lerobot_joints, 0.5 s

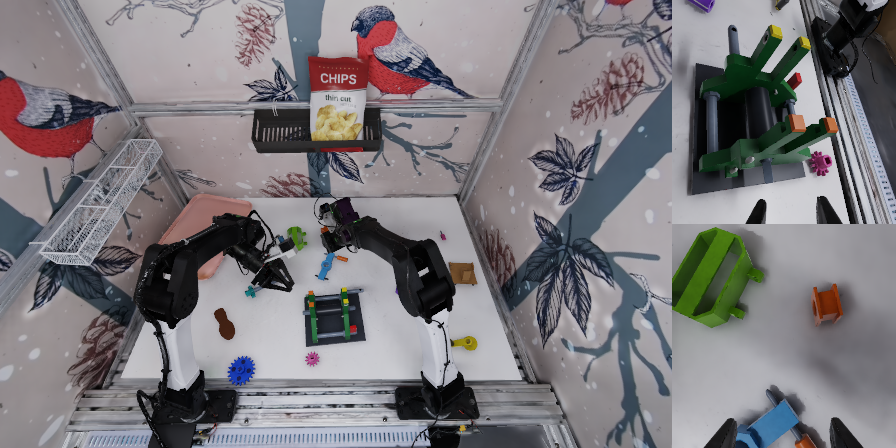R joints 28 121 91 -25 -6 -3, 467 -40 88, 46 37 -81, 55 -83 -7, 47. L joints -16 116 86 -80 59 76, 271 78 145, -40 -77 -49, -85 11 52, 28. Camera -127 -58 881, 64 0 -77, -1 -100 -1
{"right_j1.pos": 27.5, "right_j2.pos": 120.8, "right_j3.pos": 91.3, "right_j4.pos": -24.7, "right_j5.pos": -5.5, "right_j6.pos": -2.7, "right_grip.pos": 48, "left_j1.pos": -15.5, "left_j2.pos": 115.7, "left_j3.pos": 86.4, "left_j4.pos": -79.9, "left_j5.pos": 59.3, "left_j6.pos": 76.1, "left_grip.pos": 29}

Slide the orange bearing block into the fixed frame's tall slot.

{"right_j1.pos": 22.3, "right_j2.pos": 134.9, "right_j3.pos": 98.1, "right_j4.pos": -9.1, "right_j5.pos": -12.9, "right_j6.pos": -15.1, "right_grip.pos": 49, "left_j1.pos": -12.9, "left_j2.pos": 110.5, "left_j3.pos": 81.6, "left_j4.pos": -83.4, "left_j5.pos": 58.7, "left_j6.pos": 82.9, "left_grip.pos": 28}
